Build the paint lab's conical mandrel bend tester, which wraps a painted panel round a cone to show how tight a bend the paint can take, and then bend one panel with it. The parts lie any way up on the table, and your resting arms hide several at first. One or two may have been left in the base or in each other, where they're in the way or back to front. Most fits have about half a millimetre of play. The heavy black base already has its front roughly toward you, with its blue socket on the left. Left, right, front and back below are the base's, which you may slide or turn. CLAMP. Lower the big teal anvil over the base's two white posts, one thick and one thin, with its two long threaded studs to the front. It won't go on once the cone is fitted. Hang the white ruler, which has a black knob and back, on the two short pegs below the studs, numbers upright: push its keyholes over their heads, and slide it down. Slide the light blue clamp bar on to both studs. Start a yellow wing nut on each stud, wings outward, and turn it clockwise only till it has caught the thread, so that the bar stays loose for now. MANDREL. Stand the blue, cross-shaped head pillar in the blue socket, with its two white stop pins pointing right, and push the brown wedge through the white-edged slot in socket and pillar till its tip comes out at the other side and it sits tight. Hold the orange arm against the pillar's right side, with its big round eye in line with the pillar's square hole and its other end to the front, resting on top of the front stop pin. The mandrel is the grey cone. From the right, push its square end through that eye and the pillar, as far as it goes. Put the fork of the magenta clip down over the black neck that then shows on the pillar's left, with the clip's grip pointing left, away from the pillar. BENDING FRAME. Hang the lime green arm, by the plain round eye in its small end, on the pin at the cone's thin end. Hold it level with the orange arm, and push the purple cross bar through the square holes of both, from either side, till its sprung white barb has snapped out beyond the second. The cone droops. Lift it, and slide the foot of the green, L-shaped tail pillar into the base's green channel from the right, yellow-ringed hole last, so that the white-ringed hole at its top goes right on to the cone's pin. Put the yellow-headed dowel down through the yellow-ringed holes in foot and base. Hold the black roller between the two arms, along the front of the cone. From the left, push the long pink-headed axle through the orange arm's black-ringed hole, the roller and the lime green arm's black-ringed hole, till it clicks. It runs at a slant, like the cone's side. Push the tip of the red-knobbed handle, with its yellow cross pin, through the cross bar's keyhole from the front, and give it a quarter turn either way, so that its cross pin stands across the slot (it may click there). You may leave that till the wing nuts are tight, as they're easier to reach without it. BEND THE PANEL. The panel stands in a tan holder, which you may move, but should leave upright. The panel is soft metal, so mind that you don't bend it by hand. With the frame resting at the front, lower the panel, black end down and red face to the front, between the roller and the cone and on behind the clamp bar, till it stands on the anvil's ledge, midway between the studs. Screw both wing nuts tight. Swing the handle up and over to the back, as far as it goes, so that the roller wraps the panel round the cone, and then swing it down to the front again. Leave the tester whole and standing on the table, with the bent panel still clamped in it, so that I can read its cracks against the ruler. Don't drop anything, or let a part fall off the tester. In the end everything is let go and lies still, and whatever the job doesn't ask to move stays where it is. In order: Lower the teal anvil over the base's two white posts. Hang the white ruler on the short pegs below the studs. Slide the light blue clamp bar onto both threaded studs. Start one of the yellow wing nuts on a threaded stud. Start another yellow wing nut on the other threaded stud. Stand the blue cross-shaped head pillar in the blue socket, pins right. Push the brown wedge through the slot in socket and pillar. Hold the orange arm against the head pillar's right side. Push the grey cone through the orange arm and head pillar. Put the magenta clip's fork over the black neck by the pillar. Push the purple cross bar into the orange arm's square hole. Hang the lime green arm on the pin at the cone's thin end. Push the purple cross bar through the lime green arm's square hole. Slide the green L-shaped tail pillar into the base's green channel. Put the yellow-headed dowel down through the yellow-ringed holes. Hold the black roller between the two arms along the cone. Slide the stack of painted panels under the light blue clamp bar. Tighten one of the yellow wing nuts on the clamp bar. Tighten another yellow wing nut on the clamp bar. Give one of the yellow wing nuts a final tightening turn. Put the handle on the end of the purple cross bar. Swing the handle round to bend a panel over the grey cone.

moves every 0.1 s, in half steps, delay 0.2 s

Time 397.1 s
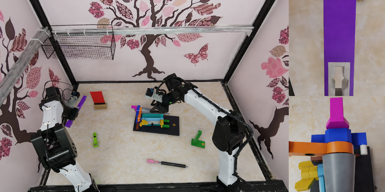C551 R510681380433573509518504598044 L401692378500591542595513471018

L550428526547546526490
L550428526546544528490
L551430524546544528490
L554432519548544529490
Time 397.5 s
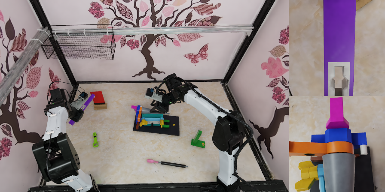C551 R510681380433573509518504598044 L409687378502585553587525457018

L552430515548544529490
L552430515550544530490
L552426515551542531490
L552430515553542532490
